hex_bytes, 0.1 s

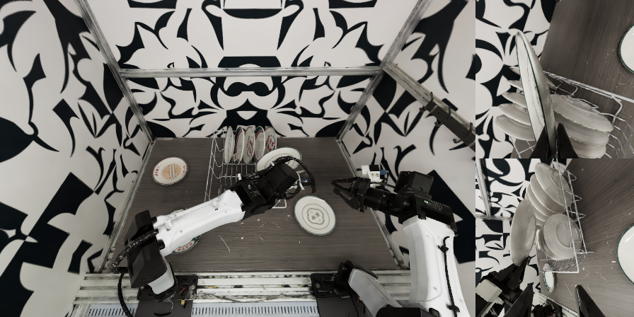R 336 533 309, -63 46 63, 48 87 -15, 41. L 144 548 360, 37 56 74, 31 68 -66, 5. Camera 803, 1 78 63, 100 -1 0

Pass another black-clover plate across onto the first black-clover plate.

80080080080080080089784588080B8558168E2FFF
